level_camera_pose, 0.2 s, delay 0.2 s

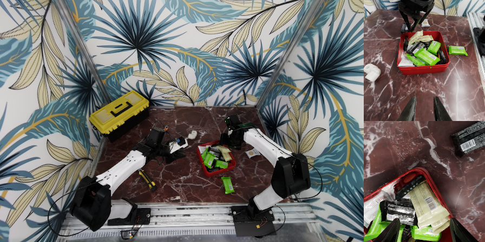R 276 783 447, -4 97 23, 97 9 -23, 64. L 19 722 361, 83 55 14, 18 -2 -98, 22. Camera 895, 2 78 62, 100 -2 0
R569696362496597523597509477064 L505681340583555514518498402022

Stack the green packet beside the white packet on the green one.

R557693352498597525593511464056 L505681340583554514518498402022
